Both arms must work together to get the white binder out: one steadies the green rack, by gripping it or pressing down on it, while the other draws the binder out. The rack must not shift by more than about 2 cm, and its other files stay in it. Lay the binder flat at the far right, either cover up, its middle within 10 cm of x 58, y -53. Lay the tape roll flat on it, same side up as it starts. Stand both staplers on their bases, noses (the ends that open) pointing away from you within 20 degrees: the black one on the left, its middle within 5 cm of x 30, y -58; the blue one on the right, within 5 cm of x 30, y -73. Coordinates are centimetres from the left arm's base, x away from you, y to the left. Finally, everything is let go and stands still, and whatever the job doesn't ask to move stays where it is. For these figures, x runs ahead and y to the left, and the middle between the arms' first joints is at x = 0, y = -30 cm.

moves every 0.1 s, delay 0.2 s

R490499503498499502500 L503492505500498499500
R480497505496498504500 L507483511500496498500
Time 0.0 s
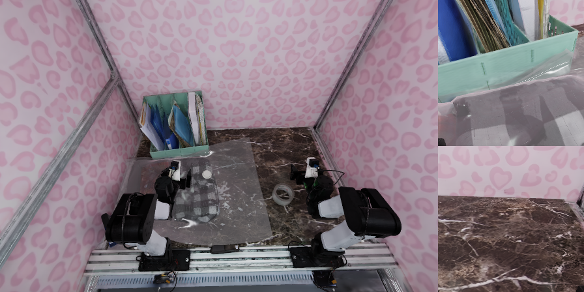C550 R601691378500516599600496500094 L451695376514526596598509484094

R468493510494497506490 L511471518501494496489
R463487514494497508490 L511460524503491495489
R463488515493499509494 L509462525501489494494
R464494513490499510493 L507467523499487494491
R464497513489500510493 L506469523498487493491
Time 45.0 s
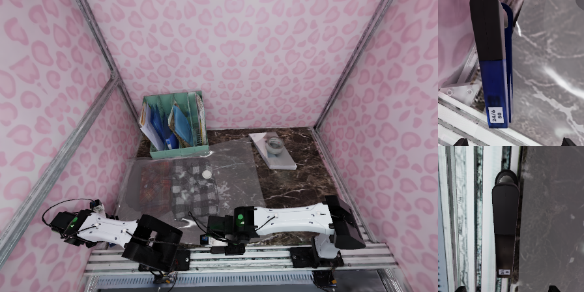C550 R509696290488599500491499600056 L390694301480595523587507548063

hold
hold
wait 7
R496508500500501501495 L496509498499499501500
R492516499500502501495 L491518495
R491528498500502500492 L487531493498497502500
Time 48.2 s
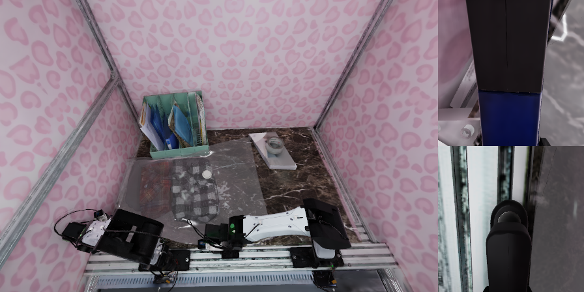C550 R506713289489599499494500600021 L382716300475595520585511551033

R516450531501524505490 L502449501501502502490
R517455535502527506490 L503447504501504502490
R519461534502528505490 L512454511501510500490
R521465533503528504490 L520461519500517498490
R523467533503528503490 L525469526501523498490
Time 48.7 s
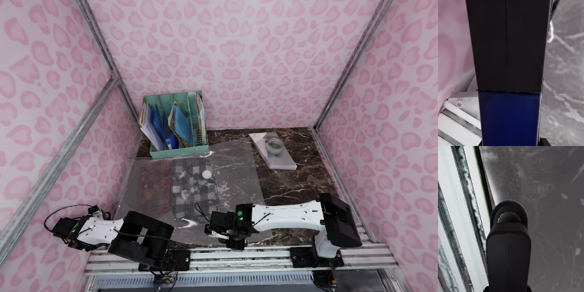C550 R513704296491600500518502598021 L383702299475595520585512551033

R524468534503528503490 L526474530501526499490
R524468534503528503490 L525476531502527500490
R525468534504528503490 L524475533503527500490
R525467533504528503490 L522474534504527501490
R525467533504528503490 L522474534505528501490
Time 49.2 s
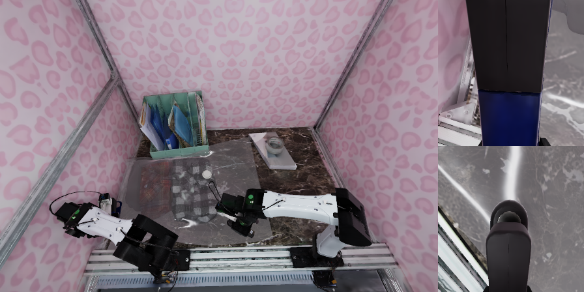C550 R521698308492600503550501587021 L392694308484596522596510525033

R522468529504524503490 L522476532505526501490
R517470524505519504490 L520478529504524500490
R511471519505514505490 L517480525504520500490
R505472514505509505490 L515483521504517499490
R502473511505505506490 L513486518504514499490
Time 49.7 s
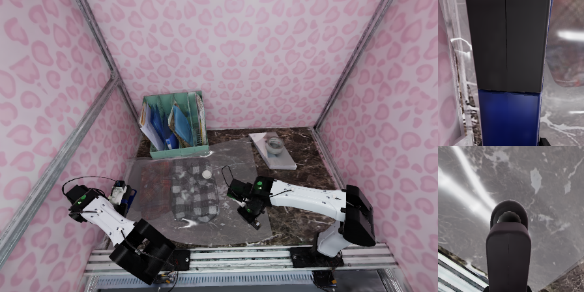C550 R529695316496600504573500568021 L399688318491596527599511493033

R500474509506503506490 L512487516504512499490
R500475509506502506490 L510487515504510499490
R500475509506502506490 L509486514504509499490
R500475509506501506490 L509486514505509499490
R499478508505501505490 L509487514505509498490
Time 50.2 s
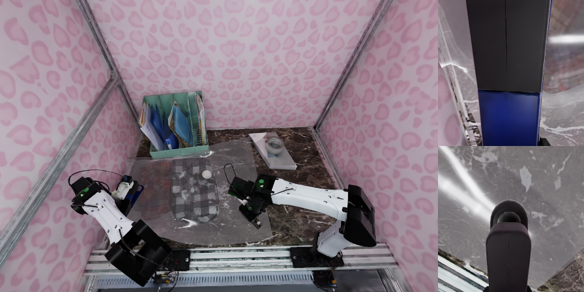C550 R530694317497600505577500564021 L402686322495596527597511479033

R499486506503501503490 L509488513505508498490
R500496503 L507489511504506498490
R501502500 L506490509504504499490
R501502500 L505490508504503499490
R500502500 L505490507505502499490
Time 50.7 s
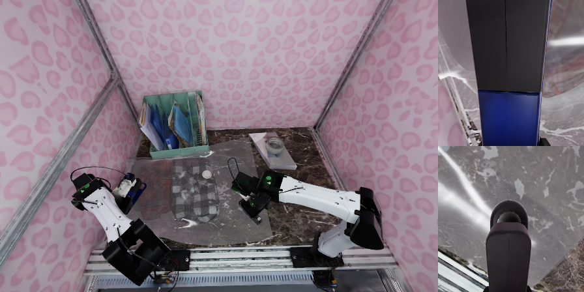C550 R530687319492599510577500563021 L404685325498596528596510472033

R499502500 L504490507505502499490
R499502500 L503491506504502499490
R499502500 L503494504503502500490
R499502499 L503497502
R500502499 L502499501
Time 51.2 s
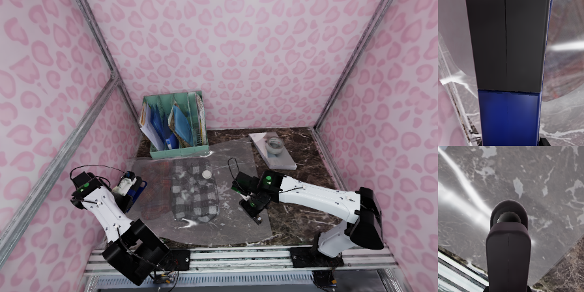C550 R531687319492599510578500563021 L404683326499595530595510471033

R500502499
R500502499
R500502499
R500502499
hold
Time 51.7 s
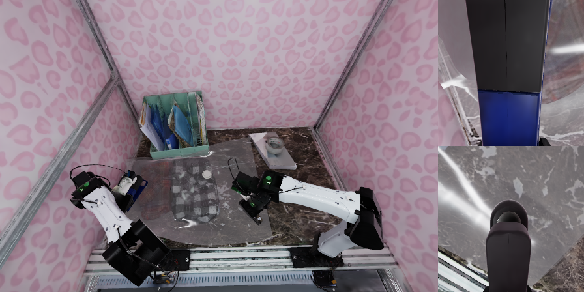C550 R531687319492599510578500563021 L405682327499595532595510470033

hold
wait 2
R512503508500504500490 L515501501500502500490
R524506517500508500490 L529501503499504500490
R527506518500509500490 L532502503499504499490
R530503520501509501490 L534503501498502499490
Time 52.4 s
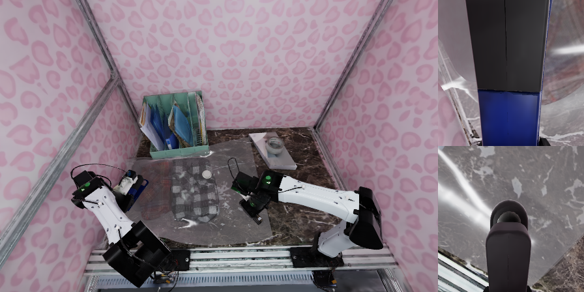C550 R532689321493599509579500562021 L407682328500595532594511468033

R529499521502508503490 L534506499497501498490
R532501523502509503490 L538507499496501499490
R534503525502510503490 L540506499496501499490
R533504525502510503490 L538506500496500500490
R532504524502509503490 L536507500496498500490
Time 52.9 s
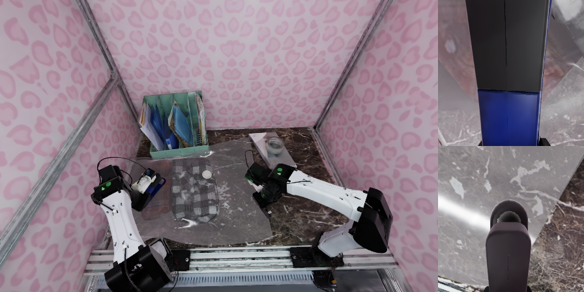C550 R546692329497600509588498547021 L424681330505594534589512455033

R532503525502509503490 L534508499496497500490
R531503524502509503490 L534508500497497501490
R531504524502508503490 L532507500497497501490
R531504524502508503490 L532508502498496502490
R531505524502508503490 L531508503499496502490
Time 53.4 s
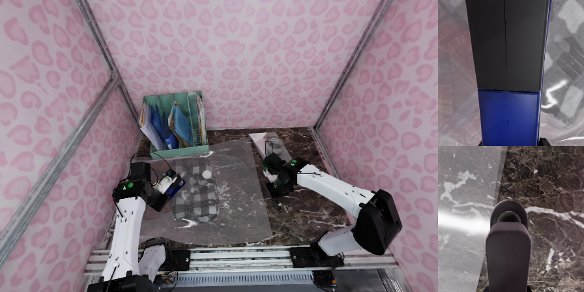C550 R561695339500600510595497530021 L444682329510595531583509445033

R530505524502508503490 L531508505500496503490
R530508524502508503490 L531507507501495503490
R531511525501509502490 L532507509501495503490
R530512525500509502490 L532508510502495503490
R528516524500508502490 L532508512503495503490
